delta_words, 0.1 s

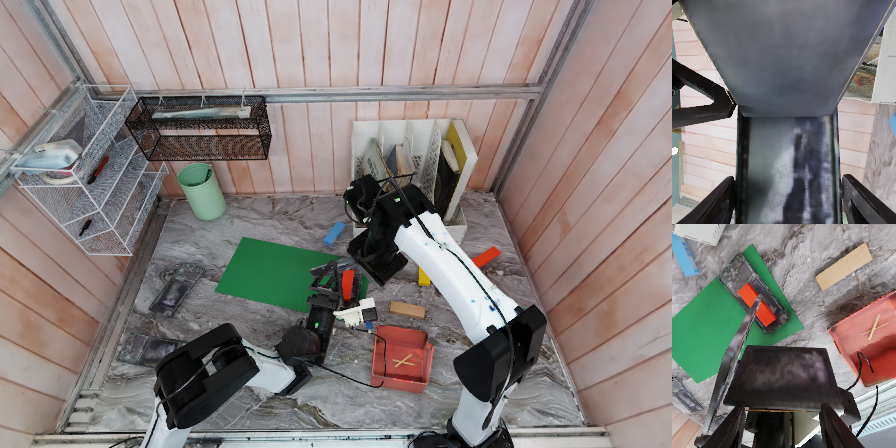R 57 648 399, -11 98 15, 66 19 -73, 51. L -20 693 423, 26 -26 93, 7 97 25, 75. Camera 889, -2 78 63, 100 2 0

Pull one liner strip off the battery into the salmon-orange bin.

R right 3 up 14 away 3 tipaway 2 cw 1 close 10 L left 3 down 29 away 4 tipnear 4 ccw 1 tipleft 6 close 18
